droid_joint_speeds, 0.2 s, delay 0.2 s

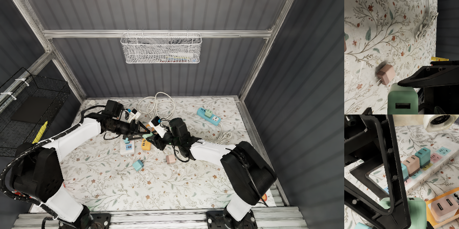R joints 35 99 53 22 -29 -2, 334 40 152, 35 86 -37, 88 -44 -19, 39. L joints -17 101 74 -37 50 -25, 342 68 164, 4 -82 -57, -10 -58 81, 61. Camera -52 -61 793, 63 -1 -77, -2 -100 0

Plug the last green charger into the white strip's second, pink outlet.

[0.00, 0.00, 0.00, 0.00, 0.00, 0.00, 0.73, 0.00, 0.00, 0.00, -0.01, 0.00, 0.01, 0.35]
